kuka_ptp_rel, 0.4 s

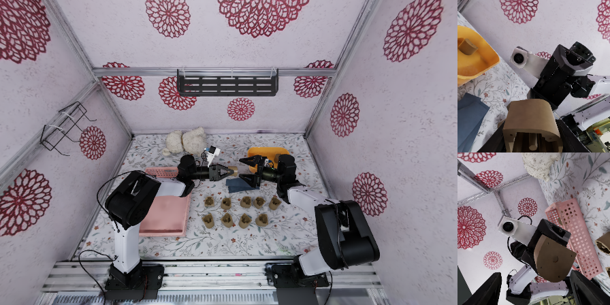R joints 8 92 43 34 -60 99, 360 -103 199, 36 92 -14, -38 1 -93, 72. L joints -28 121 61 62 60 -54, 362 -52 172, 3 -100 1, -62 -1 78, 44. Camera -52 -41 799, 64 -1 -77, -1 -100 0

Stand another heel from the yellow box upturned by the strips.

R: PTP_REL {A1 3.00, A2 -1.65, A3 -5.77, A4 12.68, A5 3.99, A6 -6.23}
R: GRIP(72.5)
L: PTP_REL {A1 -4.90, A2 -18.55, A3 -8.65, A4 -29.74, A5 -13.38, A6 9.32}
L: GRIP(30.0)
